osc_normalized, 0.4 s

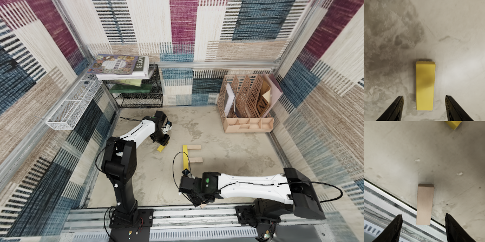R 86 -13 70, 11 9 -99, 60 -80 0, 58. L 392 179 53, 13 -9 -99, -55 -83 0, 57. Camera -43 58 797, 63 -1 -78, -3 -100 -1

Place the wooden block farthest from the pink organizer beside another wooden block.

[0.004, 0.008, -0.068, -0.004, 0.004, -0.042, -0.27, 0.000, 0.000, 0.000, 0.000, 0.000, 0.000, -0.25]
